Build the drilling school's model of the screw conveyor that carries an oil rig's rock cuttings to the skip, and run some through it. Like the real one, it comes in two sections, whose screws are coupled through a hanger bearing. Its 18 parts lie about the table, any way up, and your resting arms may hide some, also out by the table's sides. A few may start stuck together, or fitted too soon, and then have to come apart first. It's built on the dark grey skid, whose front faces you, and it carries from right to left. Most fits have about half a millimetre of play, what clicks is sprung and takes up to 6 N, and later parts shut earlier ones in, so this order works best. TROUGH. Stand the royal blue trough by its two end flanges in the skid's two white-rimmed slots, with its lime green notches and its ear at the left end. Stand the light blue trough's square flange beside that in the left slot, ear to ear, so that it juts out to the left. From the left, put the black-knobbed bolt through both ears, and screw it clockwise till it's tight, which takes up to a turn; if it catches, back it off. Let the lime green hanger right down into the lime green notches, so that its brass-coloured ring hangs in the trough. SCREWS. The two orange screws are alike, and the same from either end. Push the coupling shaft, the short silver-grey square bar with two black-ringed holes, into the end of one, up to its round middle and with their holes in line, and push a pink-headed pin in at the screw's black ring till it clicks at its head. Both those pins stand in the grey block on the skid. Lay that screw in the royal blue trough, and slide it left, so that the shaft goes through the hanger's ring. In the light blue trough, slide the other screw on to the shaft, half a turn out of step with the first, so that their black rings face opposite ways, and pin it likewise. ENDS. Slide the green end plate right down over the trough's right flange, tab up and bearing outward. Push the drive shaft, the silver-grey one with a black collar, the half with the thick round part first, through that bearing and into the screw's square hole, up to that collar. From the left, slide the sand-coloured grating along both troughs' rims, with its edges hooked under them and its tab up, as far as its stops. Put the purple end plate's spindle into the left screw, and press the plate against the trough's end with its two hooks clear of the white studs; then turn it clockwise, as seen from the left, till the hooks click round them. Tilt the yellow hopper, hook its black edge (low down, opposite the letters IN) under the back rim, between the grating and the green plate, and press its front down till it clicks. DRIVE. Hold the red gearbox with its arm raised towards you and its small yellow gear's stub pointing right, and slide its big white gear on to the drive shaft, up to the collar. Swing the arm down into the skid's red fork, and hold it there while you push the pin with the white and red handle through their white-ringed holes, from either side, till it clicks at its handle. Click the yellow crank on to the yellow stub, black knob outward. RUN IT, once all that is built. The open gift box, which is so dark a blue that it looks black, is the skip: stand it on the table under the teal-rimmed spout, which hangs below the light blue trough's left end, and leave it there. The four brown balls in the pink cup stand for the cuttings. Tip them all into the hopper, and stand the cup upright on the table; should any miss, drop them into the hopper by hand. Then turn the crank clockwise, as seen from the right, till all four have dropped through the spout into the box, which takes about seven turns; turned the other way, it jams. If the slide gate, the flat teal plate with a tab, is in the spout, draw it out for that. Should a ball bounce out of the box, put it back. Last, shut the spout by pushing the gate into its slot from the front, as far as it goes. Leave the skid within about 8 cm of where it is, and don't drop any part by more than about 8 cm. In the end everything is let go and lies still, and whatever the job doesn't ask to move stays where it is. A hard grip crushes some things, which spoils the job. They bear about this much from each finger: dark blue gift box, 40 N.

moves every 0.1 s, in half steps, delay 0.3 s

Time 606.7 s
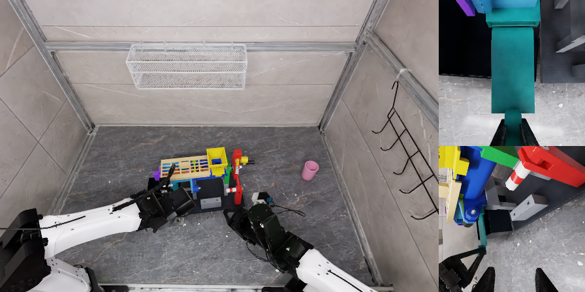C550 R508686334443552563555582482039 L460697340494588546599500513013

L506496515
L505496516
L504494518
L503492522
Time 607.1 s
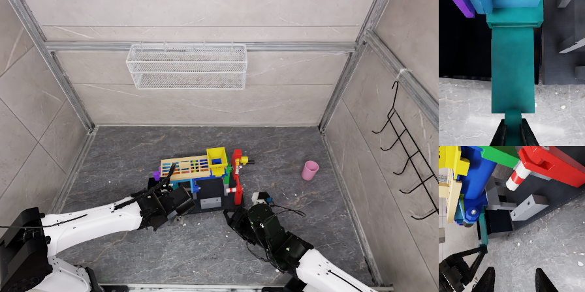C550 R508686334443552563555582482039 L460698340494589545599500513013

L506492521
L506490521505498498490
L507490517505498498490
L508490513505500498490
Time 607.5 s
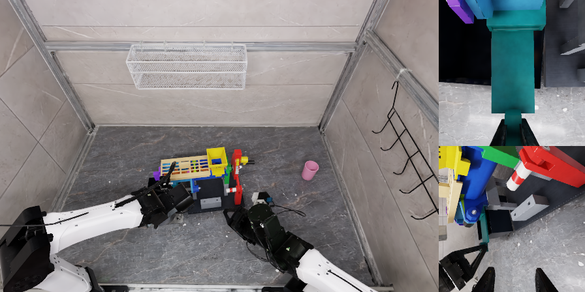C550 R508686334443552563555582482040 L459699342494589544599501513013

L506490508505500498490
L506490508505500498490
L506490508505500498490
L506490508505500498490
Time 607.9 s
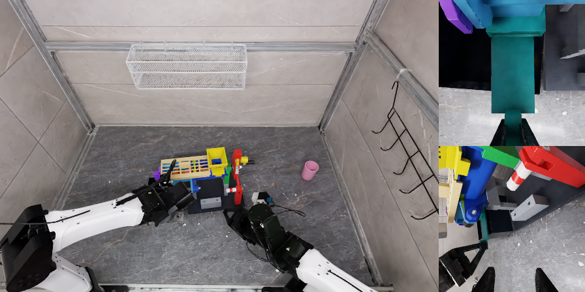C550 R508686334443552563555582482040 L459699343493589544599501513013

L506490508505500498490
L506492508505500498490
L506492508
L506492508
L506492508
L506492508
L506492508
L504492508
L504492508
L504494506
L504494506
L504494506
L502494505
L502494505
L501494504
L501496504
L501496504
L501496504
L501496504
L501496503
L501496503
L501496503
L501496503
L501496503
L501496503
L499502497503496499490
L499506491
L498508480
L497508472
L496508463
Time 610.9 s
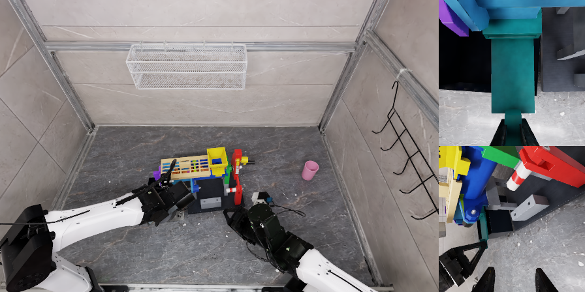C550 R508686334443552563555582482040 L460698344494589545599500513013

L496506456497500503490
L493506458495500502490
L493502459495502502490
L495498460493504502490
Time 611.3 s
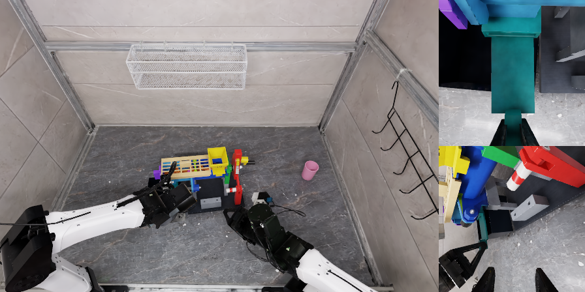C550 R508686334443552563555582482040 L461698343494588548599499515013

L491500470492506504490
L486506478492504504490
L475526479484502509490
L467544472476502515490
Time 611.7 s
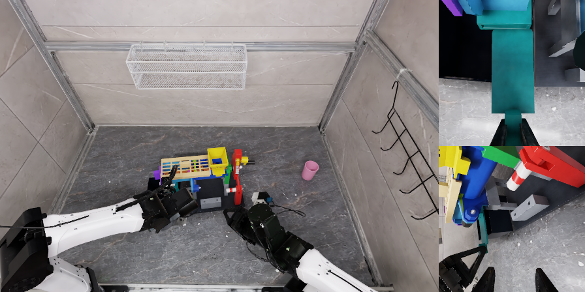C550 R508686334443552563555582482040 L462697341495587549599498514013

L465548467475502517490
L465548467475502517490
L465548465475502517490
L465548465475502517490
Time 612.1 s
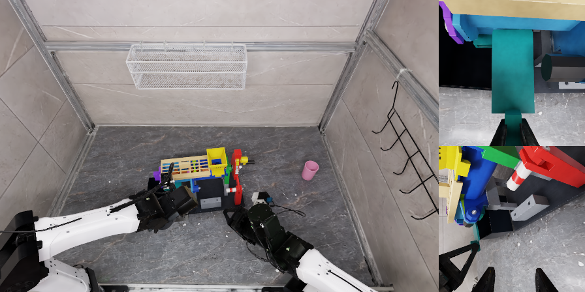C550 R508686334443552563555582482040 L465691343500583556599491513013

L465548465475502517490
L465548465475502517490
L467546466475502517490
L471544467478502516490
L477540467481504513490
L486528474484504509490
L491516482490502505490
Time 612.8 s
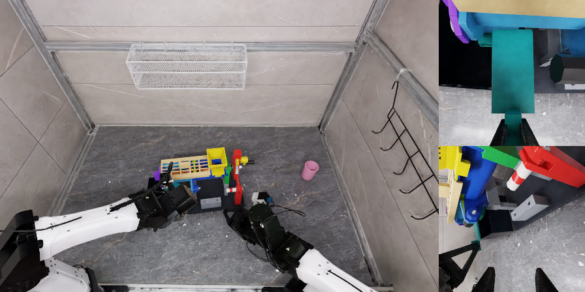C550 R508686334443552563555582482040 L464692343499584554599492514013

L491514482490502505490
L491514484490500505490
L491514484492500506490
L493512485492500504490
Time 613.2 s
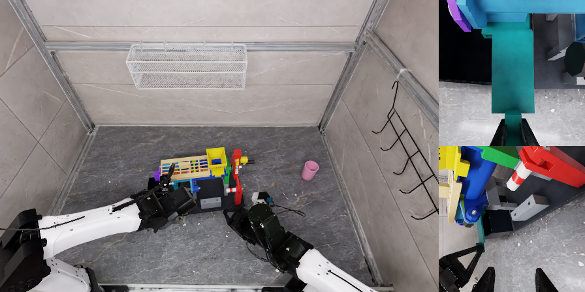C550 R508686334443552563555582482040 L462695342496586551599496514013

L494512485492500504490
L496512488493500502490
L495510490493500502490
L495510490493500502490
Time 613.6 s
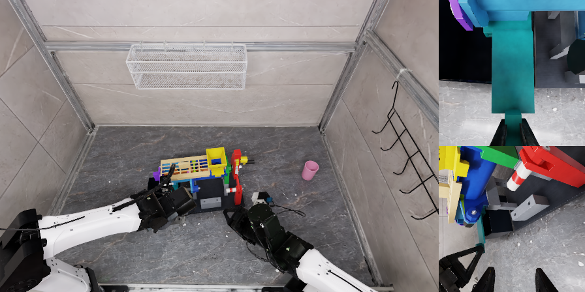C550 R508686334443552563555582482040 L461695341495586550599498513013

L497510490
L497510490
L508486513510498497490
L514476522513498492490
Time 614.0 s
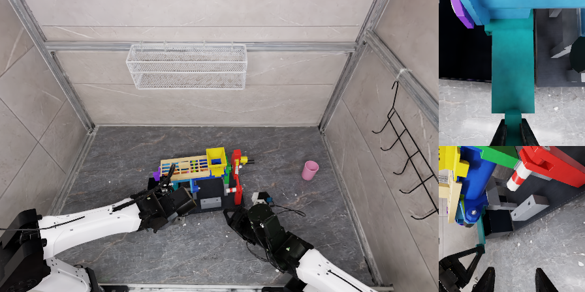C550 R508686334443552563555582482040 L460697339494588547599500513013

L513476523515498494490
L513478519513498494490
L513478513513498494490
L513478511513500494490
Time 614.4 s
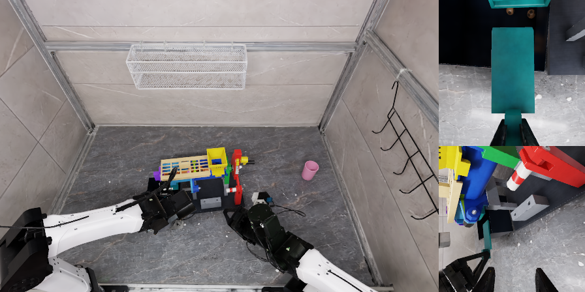C550 R508686334443552563555582482040 L459700337492590542599503513013

L512478508513500494490
L512478508513502494490
L511480510512502496490
L511480512513500494490
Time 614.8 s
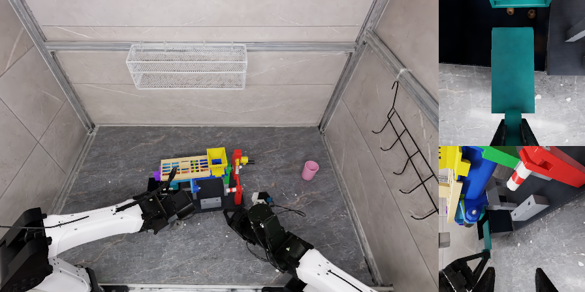C550 R508686334443552563555582482040 L459700337492590542599502514013

L511480512513500494490
L511478512513500494490
L510478514512502496490
L508480513512500496490
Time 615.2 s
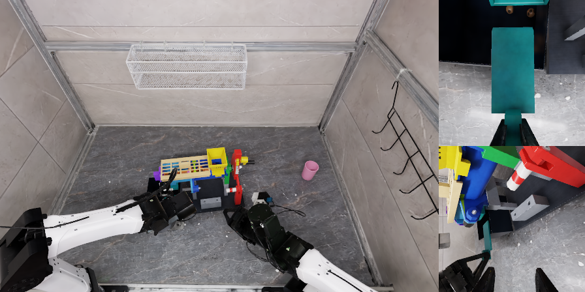C550 R508686334443552563555582482040 L460700336492590542599502514013

L506480515510500495490
L506484515510500495490
L504490512508500496490
L504496508
